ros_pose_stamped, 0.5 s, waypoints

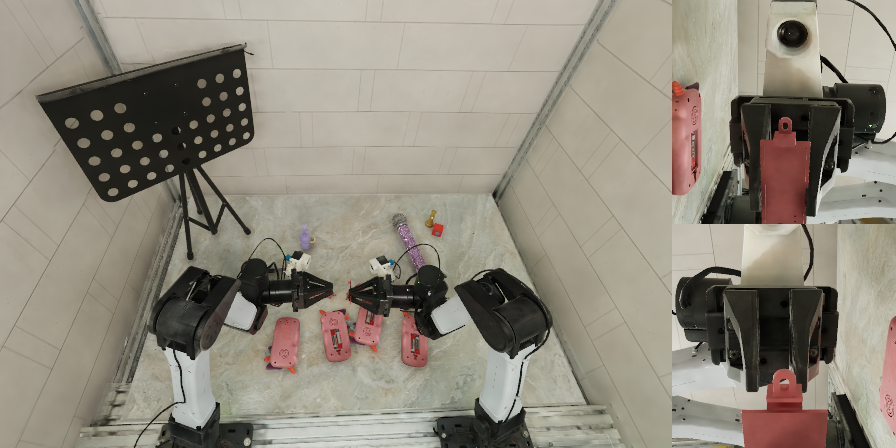R 289 -26 138, 6 100 -5, -5 -4 -100, 23. L 306 40 139, 7 -100 -3, 7 -2 100, 16. Camera -106 53 902, 63 -4 -78, -3 -100 3
right_pose: {position: {x: 0.2886, y: -0.0256, z: 0.1375}, orientation: {x: -0.722, y: 0.040, z: -0.005, w: 0.690}}
right_gripper: {position: 0.0234}
left_pose: {position: {x: 0.3058, y: 0.0404, z: 0.1395}, orientation: {x: 0.715, y: 0.050, z: -0.002, w: 0.697}}
left_gripper: {position: 0.0161}

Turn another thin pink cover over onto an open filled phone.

right_pose: {position: {x: 0.2874, y: -0.0509, z: 0.1314}, orientation: {x: -0.808, y: 0.194, z: -0.030, w: 0.555}}
right_gripper: {position: 0.0000}
left_pose: {position: {x: 0.2719, y: 0.0055, z: 0.1210}, orientation: {x: 0.776, y: 0.230, z: 0.041, w: 0.586}}
left_gripper: {position: 0.0000}
